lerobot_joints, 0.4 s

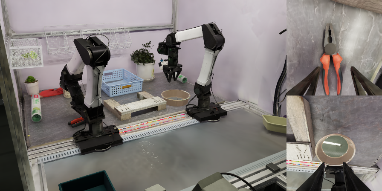R joints 19 80 64 -74 1 8, 215 -231 138, 0 0 -100, 17 -99 0, 44. L joints 16 75 34 -49 16 87, 179 304 32, 5 -28 -96, -95 -31 4, 76. Camera -931 530 587, 83 -41 -38, -44 -90 0
{"right_j1.pos": 18.7, "right_j2.pos": 80.0, "right_j3.pos": 64.0, "right_j4.pos": -74.0, "right_j5.pos": 0.6, "right_j6.pos": 8.4, "right_grip.pos": 48, "left_j1.pos": 16.0, "left_j2.pos": 75.4, "left_j3.pos": 33.7, "left_j4.pos": -48.7, "left_j5.pos": 15.9, "left_j6.pos": 86.9, "left_grip.pos": 81}

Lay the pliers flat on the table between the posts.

{"right_j1.pos": 18.7, "right_j2.pos": 80.0, "right_j3.pos": 64.0, "right_j4.pos": -74.0, "right_j5.pos": 0.6, "right_j6.pos": 8.4, "right_grip.pos": 48, "left_j1.pos": 14.9, "left_j2.pos": 78.4, "left_j3.pos": 30.5, "left_j4.pos": -40.3, "left_j5.pos": 15.4, "left_j6.pos": 84.7, "left_grip.pos": 77}
